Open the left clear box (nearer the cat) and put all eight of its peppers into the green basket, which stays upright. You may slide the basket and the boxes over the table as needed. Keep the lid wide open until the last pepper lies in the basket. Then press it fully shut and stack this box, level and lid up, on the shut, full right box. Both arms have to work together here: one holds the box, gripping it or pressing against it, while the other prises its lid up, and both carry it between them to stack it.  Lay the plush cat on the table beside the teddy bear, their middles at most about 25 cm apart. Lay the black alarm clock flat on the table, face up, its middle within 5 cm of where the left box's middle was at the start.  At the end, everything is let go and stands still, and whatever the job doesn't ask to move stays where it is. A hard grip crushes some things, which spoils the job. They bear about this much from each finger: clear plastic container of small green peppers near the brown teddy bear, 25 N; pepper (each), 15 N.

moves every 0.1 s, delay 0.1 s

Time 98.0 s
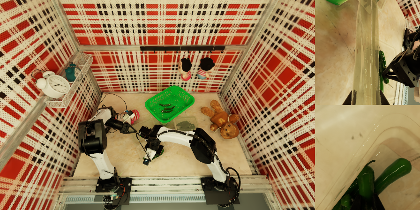C550 R491714317490598480410499543015 L463689348585552491536431437027

R503501500
R504498500500500498500
R504486499
R504474499499502498500
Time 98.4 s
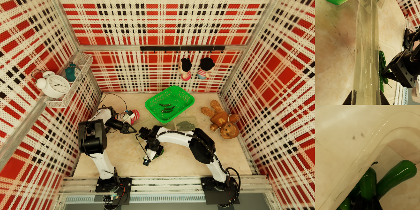C550 R491714316491598481409500542011 L463689348585552491536431437027

R505456503498508499500
R504442508498514501500
R509441512498521502500
R514443515498525503500
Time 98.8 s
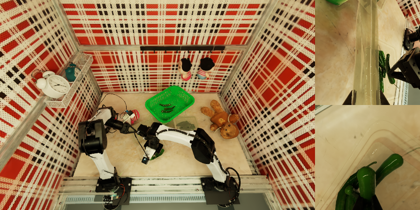C550 R491706317492598481412502547011 L463689348585552491536431437027

R517450515498525504500
R513456513498522505500
R506466507499515505500
R502474502499509505500
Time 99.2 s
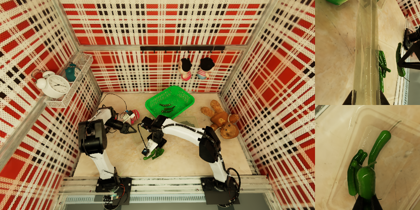C550 R495697322489598482423503564011 L463689348585552491536431437027

R499478500499506505500
R499479500499504506500
R498479501500504506500
R498479501500504506500
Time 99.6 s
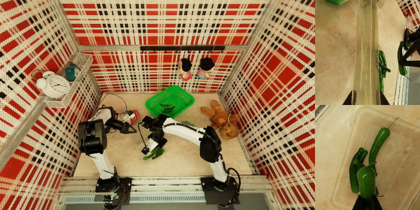C550 R496696322489598482425504566011 L463689348585552491536431437027

R498481501500503505500
R499486501500502504500
R499494501
hold
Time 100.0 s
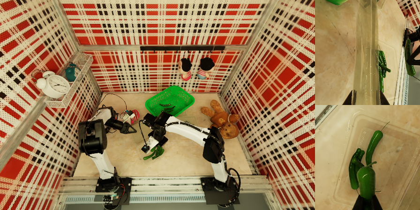C550 R495690322484597483427500568011 L463689348585552491536431437027

R500503500
R500503500
R500503500
R500503500
R500503500
R500503500
R500503500
R500503500
R500503500
R501500506501502500500
R502497512501504500500
R502489530504510501500
R502481545506514503500
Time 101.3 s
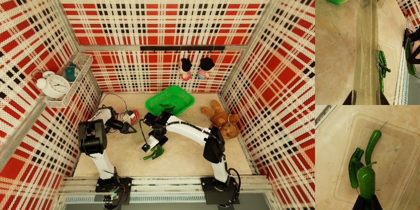C550 R496689324482597483429499570011 L463689348585552491536431437027

R502475564509519504500
R505475574510522504500
R508480582512524504500
R511484585512524504500
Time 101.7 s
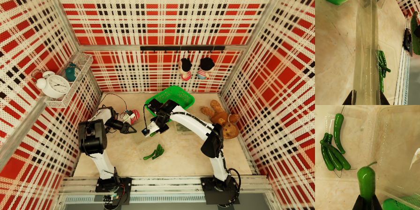C550 R495678344471596497444486582011 L463689348585552491536431437027

R515492586513525504500
R517497588514525504500
R522506589515524503500
R522510592517524504500
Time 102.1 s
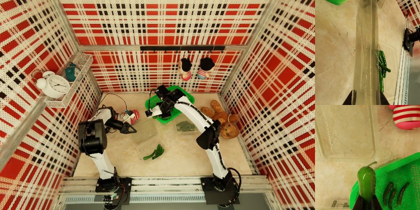C550 R501674371468593517468473591011 L463689348585552491536431437027

R525517591518523504500
R526522590519522505500
R520533580517518504500
R515545571515515503500
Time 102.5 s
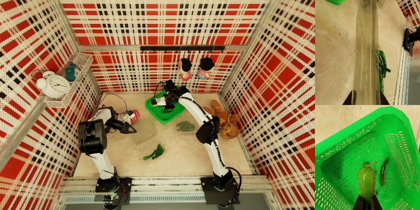C550 R511679396470588536490460591011 L463689348585552491536431437027

R504558555511510502500
R497564544509507502500
R492561534507504501500
R490557529507503501500
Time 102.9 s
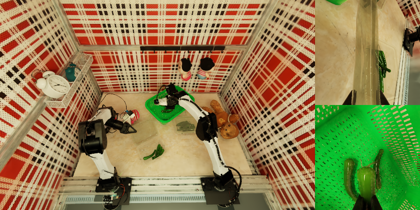C550 R515697409474587543499456590011 L463689348585552491536431437027

R491543524507502501500
R494532519506502501500
R495518515505502501527
R496509512505502501527
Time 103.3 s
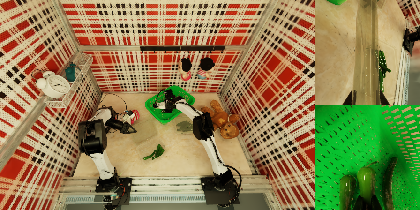C550 R513710413474586544500454589017 L463689348585552491536431437027

R497506509504502500514
R499507508503502500500
R501502505503502499500
R502496503502502499500
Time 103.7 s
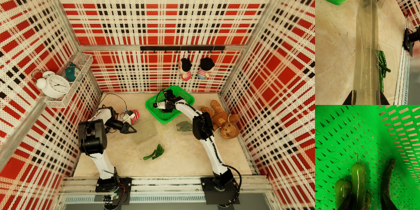C550 R513710414473585545501453588037 L463689348585552491536431437027

R505478496
R507460491500501499500
R506434479499500500500
R503407472501499502500
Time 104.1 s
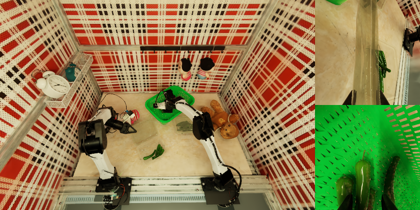C550 R514710412475587542500456590037 L463689348585552491536431437027

R494405452499496504500
R485418433496493504500
R477449413489489503500
R473478402484487501500
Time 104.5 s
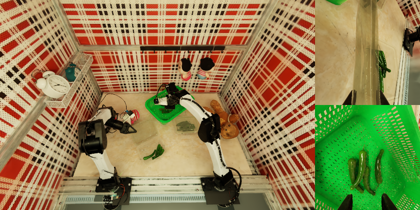C550 R514685399472587541498457590037 L463689348585552491536431437027

R475498401481486499500
R479503404481486498500
R480500407483485498500
R480498408485484499500
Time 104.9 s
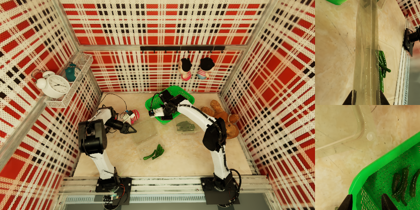C550 R505685369470594518483476596037 L463689348585552491536431437027

R480501408486483498500
R481506409486482498500
R484508420487484497500
R488509430489486497500
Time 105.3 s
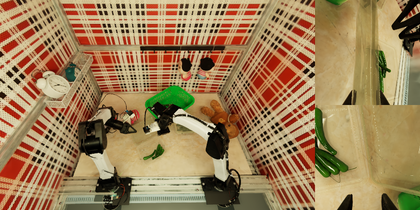C550 R498689341473596498464492593037 L463689348585552491536431437027

R492504450492490498500
R496500464495493499500
R499495480497496501500
R502494488
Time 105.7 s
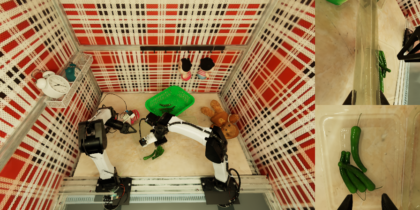C550 R494693327477597488454500589037 L463689348585552491536431437027

R502493491
R501492492
R501492492
R501492492
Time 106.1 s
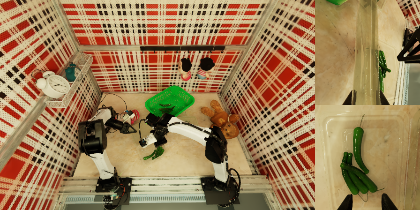C550 R494693326477597487454501589037 L463689348585552491536431437027

R501492493
R500494495
R501497497
R501501498
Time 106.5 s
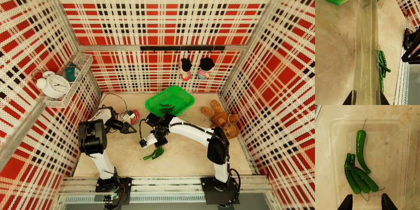C550 R494691325475596487453500588037 L463689348585552491536431437027

R501502499
hold
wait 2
R498503499501502498495
R496504498502505497495
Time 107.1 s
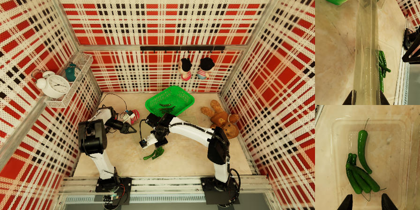C550 R495691324476596487453501588037 L463689348585552491536431437027

R489509491503505496495
R483514486503506495500
R477517484504505495500
R474519485504504496500
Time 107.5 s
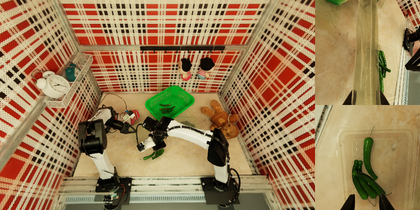C550 R492691318478597487454501589032 L463689348585552491536431437027

R480532496504504497500
R486540505504504498500
R492546510503504499500
R495551511502504498500
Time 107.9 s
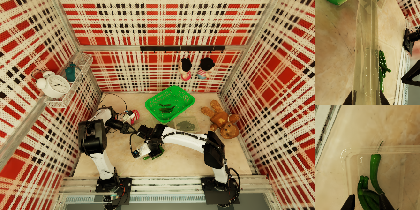C550 R487698313480597488455501589032 L463689348585552491536431437027

R495548510502503498500
R494543510503502499500
R494535509503502500500
R494531509503502500500
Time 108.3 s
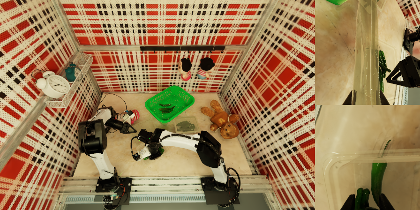C550 R487709313482598488456503590032 L463689348585552491536431437027

R496528508503502499495
R497527507502502498495
R499523506502502498495
R499519506502501498495
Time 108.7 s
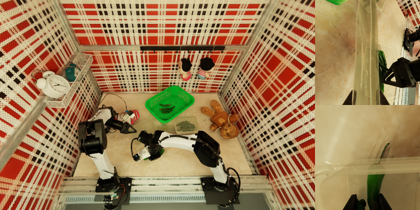C550 R486714313480597489456501590027 L463689348585552491536431437027

R500516505502501497495
R501515505501501497495
R501515505501501497495
R501515504501501497495
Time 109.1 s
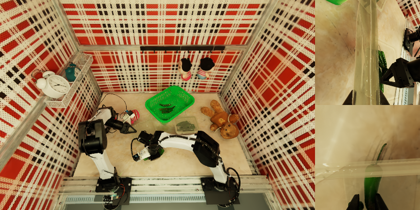C550 R486714314480597490457500590020 L463689348585552491536431437027

R501514504501501497495
R502514503500501497495
R503513502500501497495
R503509501500501497495
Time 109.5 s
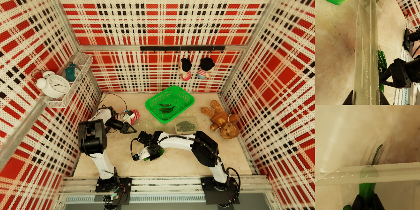C550 R485716314480598491457500590015 L463689348585552491536431437027

R505507500500501497500
R506506500499500496500
R508494499499500496500
R509481498499499496500
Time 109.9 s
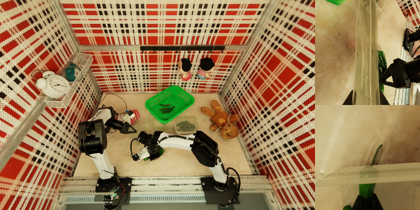C550 R485716314480598490457500590013 L463689348585552491536431437027

R510459501499498498500
R511436504499496500500
R518427517500496504500
R528424526500497506500
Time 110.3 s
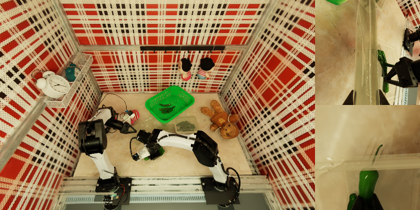C550 R487710314485598488456504590013 L463689348585552491536431437027

R531435525500499506500
R524445518500499507500
R512460505500497506500
R504468497500496506500
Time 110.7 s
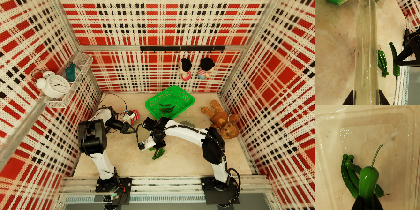C550 R495698324484598489458503591013 L463689348585552491536431437027

R500471496501497507500
R498471498501498507500
R498471498501498508500
R497471498501498508500
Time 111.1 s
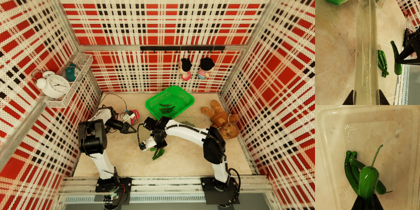C550 R496698323485598488457505590013 L463689348585552491536431437027

R497473499502498507500
R497479500502499506500
R499490500
hold
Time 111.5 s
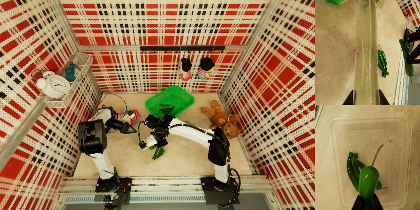C550 R495690323479597489455500589013 L463689348585552491536431437027

R501505500
R501505500
R501505500
R501505500
R501505500
R502505500
R502505500
R501504500
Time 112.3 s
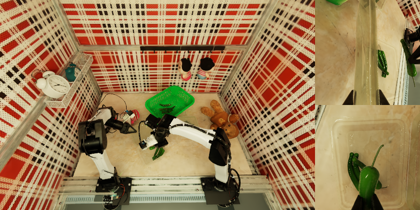C550 R496690322478597489454500589013 L463689348585552491536431437027

R500503500
R500502500
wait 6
R502499508501501499500 L502503500497499498513
R505496515503502500500 L505505499494499495513
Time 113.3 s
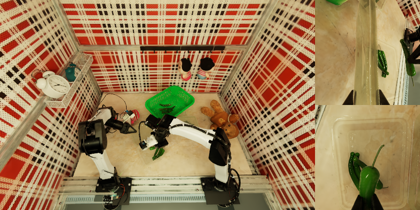C550 R496690322479597489454500589013 L463689348585552491536431437029

R510488532506506501500 L506509499490499495508
R513479549509510503500 L506513498487499494500
R517469568513513506500 L505505498494499498500
R519463579515515508500 L504495499502499500500
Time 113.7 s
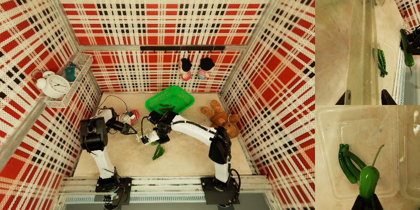C550 R499688332477597494462497592013 L463693348586549487534425443039

R522464585517515507500 L505486498508499502500
R523467586518515506500 L506483497511500503500
R522476588519513505500 L505486498509500503495
R523483589519513504500 L503493500506500502495
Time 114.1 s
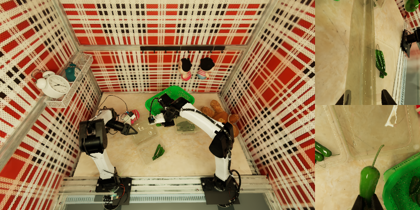C550 R507678358470595513481481596013 L464690347586551490536429439038

R523489592520512503500 L501500500502500501494
R522491595521511503500 L501501499501500501494
R521495595522510503500 L501501499501500501494
R521498596523509503500 L501500499501500501495
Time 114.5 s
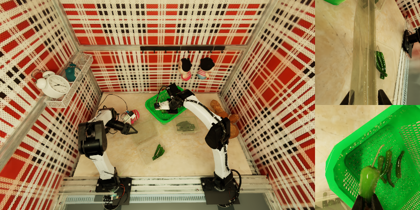C550 R516678385471591531496466594013 L464689347585552492536431438030

R521505594523508502500
R520508595523508502500
R515519584521507502500
R509526573519505502500
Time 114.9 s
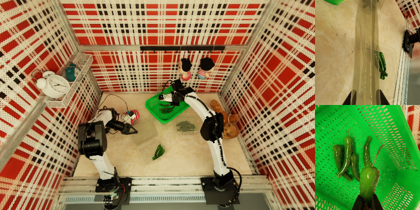C550 R524685412474584548505452587013 L465689347585552492536431437027

R502535554514503501500
R496539544512501501500
R493539535511501501500
R493538531510500501500
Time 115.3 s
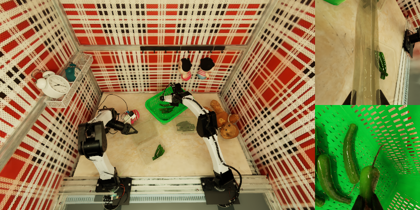C550 R527703425477581553508447584013 L465689347585552493537432437027

R494528525509500501500
R495521520507501501500
R496509515506501501525
R498508509504500500525
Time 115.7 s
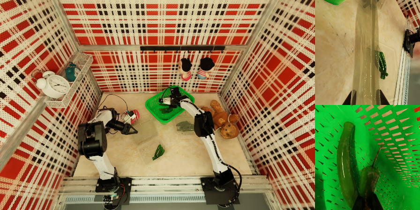C550 R525712431476578558509442581018 L465689347585553493537432437027

R499511504501500499515
R500516499
R502510497497500498500
R503504494497500498500
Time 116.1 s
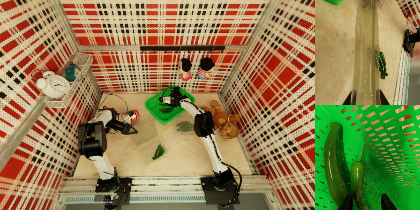C550 R525710433475575561510439579037 L465689347585553493537432437027

R504484489496500498500
R506465483496500498500
R505439471495499499500
R503413462496498501500
R491407445495496503500
